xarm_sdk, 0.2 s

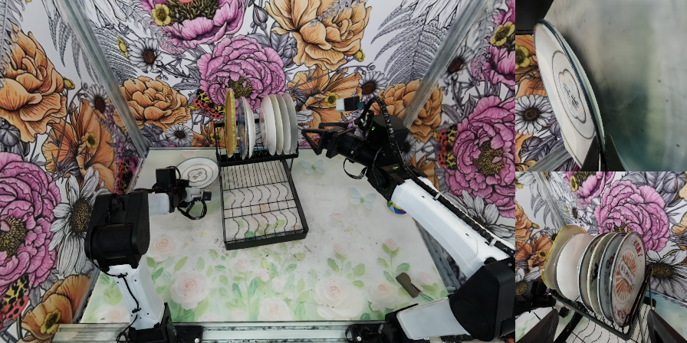R 440 -105 373, 71 69 -11, 64 -71 -30, 81. L 490 324 33, 71 -10 -70, -69 10 -72, 6. Camera -65 57 794, 65 -1 -76, -1 -100 0
right.set_servo_cartesian([440.2, -105.3, 373.4, -109.8, -71.6, -27.0])
right.set_gripper_position(743)
left.set_servo_cartesian([490.0, 324.1, 32.6, -134.1, 0.1, -98.1])
left.set_gripper_position(53)

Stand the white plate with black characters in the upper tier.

right.set_servo_cartesian([417.7, -131.6, 357.1, -117.6, -67.9, -19.7])
right.set_gripper_position(846)
left.set_servo_cartesian([484.8, 333.1, 85.3, -129.8, -0.3, -99.2])
left.set_gripper_position(0)
